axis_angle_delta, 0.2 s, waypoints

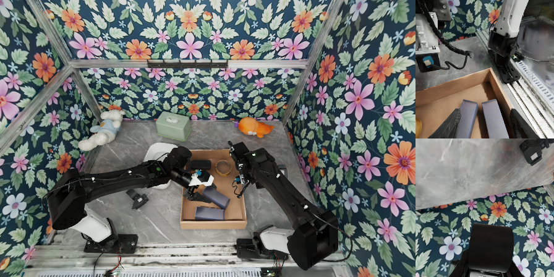R 225 -330 205, 33 -64 -69, 94 17 28, 34. L 143 -91 195, -30 -86 -42, -94 34 -2, 59. Camera -157 -83 882, 64 1 -77, 3 -100 1

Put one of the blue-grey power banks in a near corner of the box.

right position: 0.0 -0.2 -3.3; rotation: 0.64 0.17 -0.75 14.7; gripper: 0.0
left position: 1.5 0.9 -2.4; rotation: 0.89 0.10 0.44 14.5; gripper: 6.0
